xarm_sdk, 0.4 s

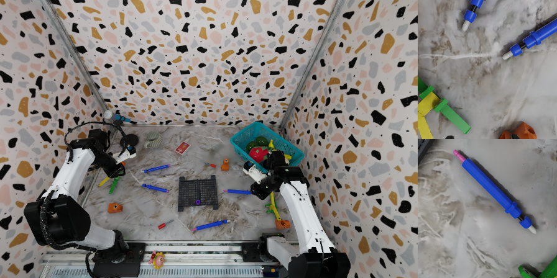R 212 -266 170, 25 23 -94, 64 -77 -2, 38. L 297 338 174, 19 -12 -98, -71 -70 -6, 39. Camera -114 -55 889, 64 -1 -76, 0 -100 1
right.set_servo_cartesian([212.2, -266.0, 169.8, -178.8, -19.7, 39.6])
right.set_gripper_position(312)
left.set_servo_cartesian([296.6, 337.7, 174.1, -176.7, -12.4, -46.4])
left.set_gripper_position(314)

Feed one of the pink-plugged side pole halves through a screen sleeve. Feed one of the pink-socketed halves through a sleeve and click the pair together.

right.set_servo_cartesian([158.3, -181.9, 100.5, -179.1, -25.0, 84.9])
right.set_gripper_position(310)
left.set_servo_cartesian([301.6, 294.7, 103.1, -179.9, -11.3, -88.0])
left.set_gripper_position(307)
